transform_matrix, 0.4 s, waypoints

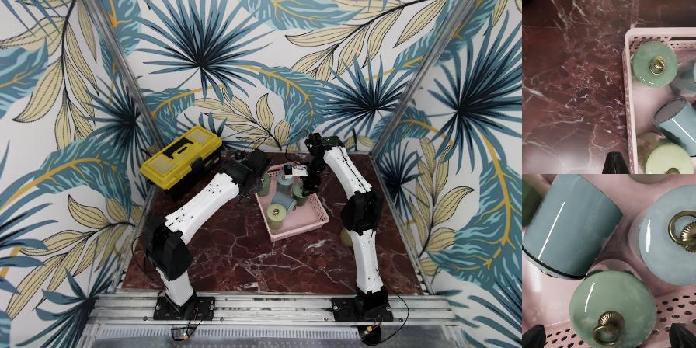R 438 -132 124, -3 25 -97, 100 -1 -3, 89. L 365 101 210, 49 4 -87, 25 -96 9, 0. Camera -97 59 880, 62 -1 -79, 0 -100 2
right matrix: 0.018 1.000 -0.026 0.438 0.968 -0.011 0.252 -0.132 0.252 -0.029 -0.967 0.124; gripper: 0.089
left matrix: 0.832 0.252 0.495 0.365 0.265 -0.963 0.044 0.101 0.488 0.094 -0.868 0.210; gripper: 0.000

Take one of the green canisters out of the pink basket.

right matrix: -0.156 0.987 -0.032 0.445 0.949 0.159 0.271 -0.130 0.272 0.011 -0.962 0.092
left matrix: 0.832 0.252 0.495 0.365 0.265 -0.963 0.044 0.101 0.488 0.095 -0.868 0.210
